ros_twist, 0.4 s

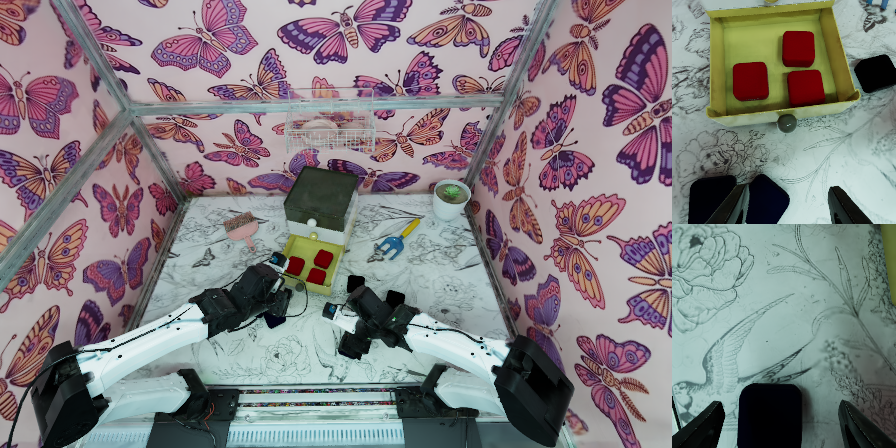R 155 -79 66, 17 50 -85, 94 -35 -2, 78. L 250 94 142, 59 -30 -75, -42 -91 2, 51. Camera -126 -66 895, 63 1 -78, -1 -100 -2

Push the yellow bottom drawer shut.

right_twist: {linear: {x: -0.037, y: -0.033, z: -0.029}, angular: {x: 0.03, y: -0.02, z: -0.01}}
right_gripper: {position: 0.079}
left_twist: {linear: {x: 0.034, y: -0.043, z: -0.101}, angular: {x: -0.05, y: -0.07, z: 0.12}}
left_gripper: {position: 0.050}
